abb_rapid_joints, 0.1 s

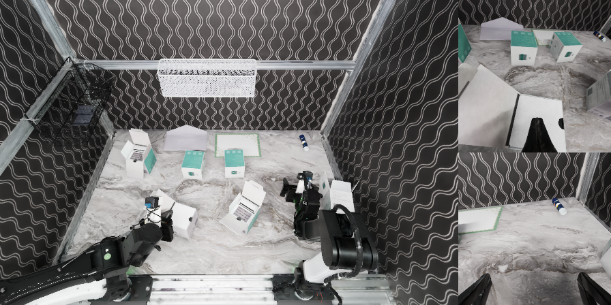R joints -5 88 14 58 -1 4, 368 -335 96, 96 -7 -28, -9 -99 -7, 92. L joints -65 37 24 -21 -40 -36, 199 146 168, 85 -28 -44, -22 -96 19, 0. Camera -123 -47 895, 63 -1 -78, -1 -100 1
T_ROB_R: MoveAbsJ [-5.0,87.9,13.8,58.3,-1.0,4.1], vmax, fine, tool0;
T_ROB_R: g_MoveTo 92.4;
T_ROB_L: MoveAbsJ [-64.9,36.9,23.6,-20.8,-40.1,-36.0], vmax, fine, tool0;
T_ROB_L: g_MoveTo 0.0;

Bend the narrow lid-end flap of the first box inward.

T_ROB_L: MoveAbsJ [-55.4,36.5,29.9,-23.3,-27.4,-43.2], vmax, fine, tool0;
